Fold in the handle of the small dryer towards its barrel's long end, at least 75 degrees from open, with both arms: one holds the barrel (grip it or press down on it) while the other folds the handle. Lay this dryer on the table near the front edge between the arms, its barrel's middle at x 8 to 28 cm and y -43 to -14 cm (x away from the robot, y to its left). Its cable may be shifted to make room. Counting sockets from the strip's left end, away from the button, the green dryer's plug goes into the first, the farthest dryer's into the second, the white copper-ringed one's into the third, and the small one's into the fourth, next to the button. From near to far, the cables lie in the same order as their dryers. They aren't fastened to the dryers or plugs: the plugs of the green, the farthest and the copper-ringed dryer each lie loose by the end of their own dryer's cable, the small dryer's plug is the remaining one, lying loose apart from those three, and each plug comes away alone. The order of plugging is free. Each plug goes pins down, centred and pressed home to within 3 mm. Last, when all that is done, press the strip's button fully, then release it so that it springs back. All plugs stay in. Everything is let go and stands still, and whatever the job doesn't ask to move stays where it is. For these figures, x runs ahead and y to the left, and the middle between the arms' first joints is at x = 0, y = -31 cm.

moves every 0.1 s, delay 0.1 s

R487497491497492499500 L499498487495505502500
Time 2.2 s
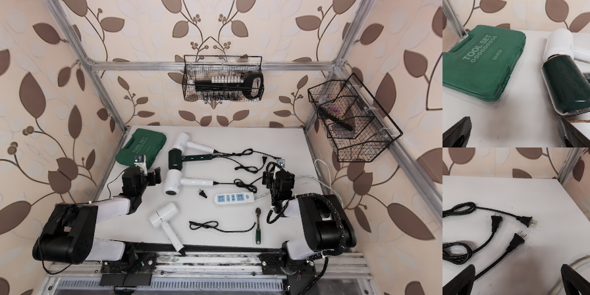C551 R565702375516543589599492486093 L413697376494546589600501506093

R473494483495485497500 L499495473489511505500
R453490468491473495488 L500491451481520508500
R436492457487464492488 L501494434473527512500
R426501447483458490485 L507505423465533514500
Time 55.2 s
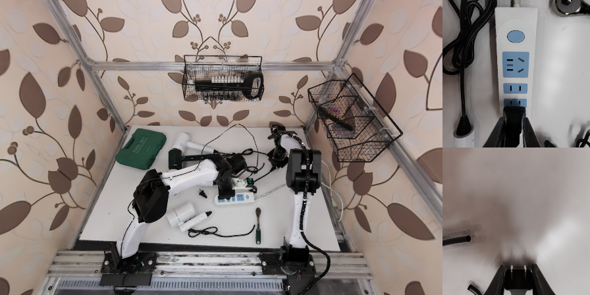C551 R571720394506600505566500425027 L508705346515599502510500400018

R500491502502501500492 L501508500
R500484504504500500492 L501507500
R501480505505500500490 L501506500
R501479505505500500490 L501506500
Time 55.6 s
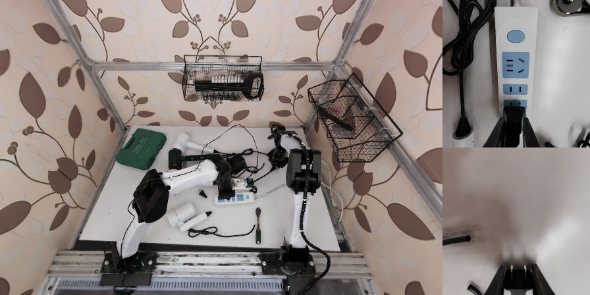C551 R571720394506600505566500425027 L508706346515599502510500400018

R500475506506500499490 L501505500
R500473507507500499490 L500505500
R500471507507501499490 L500503500
R501471507507501499490
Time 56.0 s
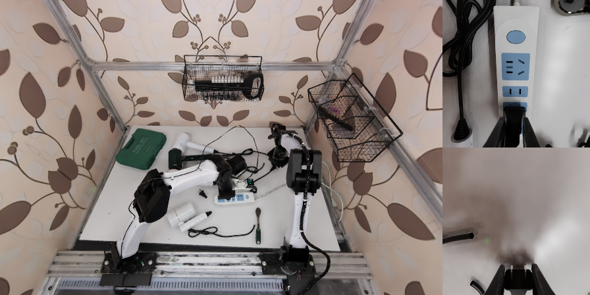C551 R571718394506600506566501425027 L508707346515599501510500400018

R501472507507501499490
R501472507508500499490
R501473507507500499490
R501476507507500499490
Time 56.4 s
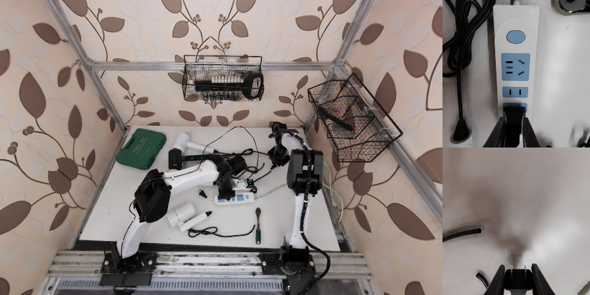C551 R571715394506599508566503425027 L508707346515599501510500400018

R501480506506501499490
R501482505505501499490
R501482505505501499490
R501482505505500499490
R501482505505500499490
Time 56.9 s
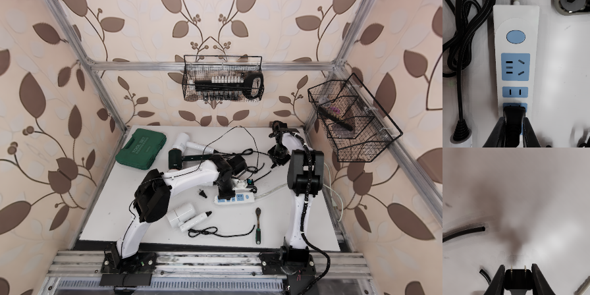C551 R571714395506599510566503425027 L508707346515599501510500400018

R501484505505500499490
R501489504503500500490
R501496502
R501501501
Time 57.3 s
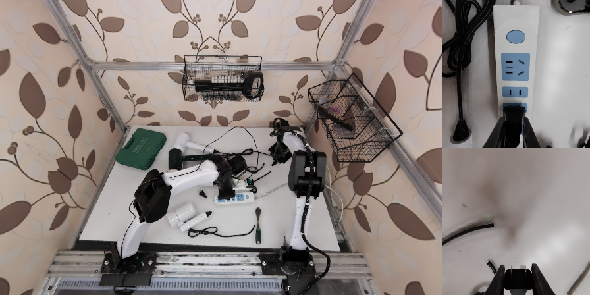C551 R571709396506599514566507425027 L508707346515599501510500400018

R501503500
R501503500
R500503500
R500503500
R500503500
R500503500
R500503500
R499503499
R499504499
R499504498
R500504499
R500504499 L499511499
R500504499 L498523498501500502490
R500503499 L497528497
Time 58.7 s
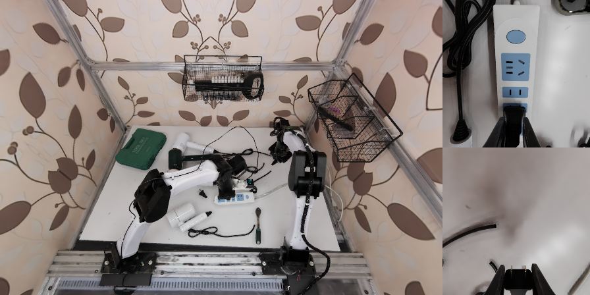C551 R571709396506599515566507425027 L508708346515599501510500400018

R500502499 L496530497500500503490
L496523498500500503490
L498514499
L498513498
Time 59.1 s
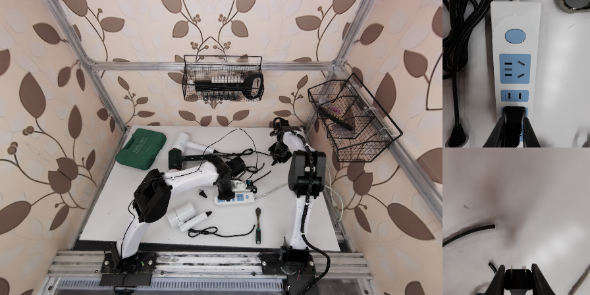C551 R571709396506599514566507425027 L508709346516599502510500400018

L498513499
L498513499
L498514498
L498514498
L498514499
L498513498
L498513498
L498513498
L498513498
L498513498
L498513498
L498513498
R486495495497501506490 L499507499500500501490
R473490491495502512490 L500501500500500500490
R451480484490505522490 L500500500500500500517
R432471480487506530490 L500500500500500500517
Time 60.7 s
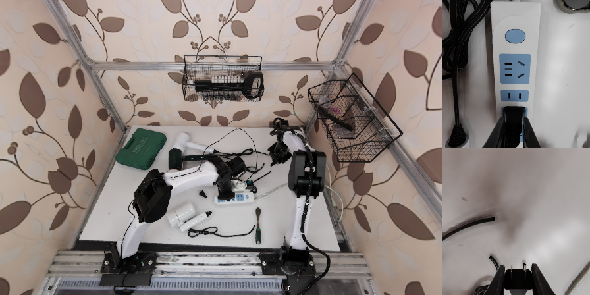C551 R567708394500599511564508424027 L508709346516599502510500400018

R417468474484507536490 L499489501500500501515
R412468467481507539490 L499476501
R410470463479508540490 L501461502
R409469464479508541490 L499453501
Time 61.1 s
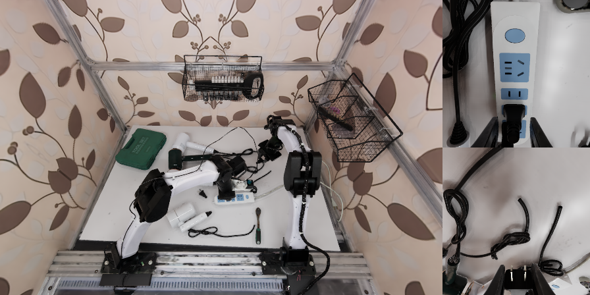C551 R545700389469595500557518420027 L508707346515599501510500400033

R409468467480508540490 L493450507505498492500
R410467467480508540490 L487449514508495486500
R423467472483508534490 L481447526514493476500
R436465481488508529490 L487438540520491465500
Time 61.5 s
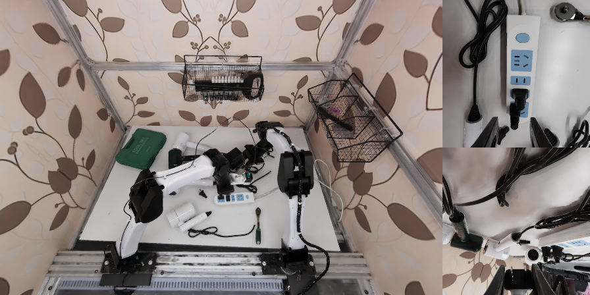C551 R519696379438577484545518412027 L505697349519598505513502401033

R460465492496506521490 L493438547524491459500
R478468499500505514490 L501439551527492456500
R490474502502503509490 L508445545525494460500
R494479501502502506490 L511448538523496465500
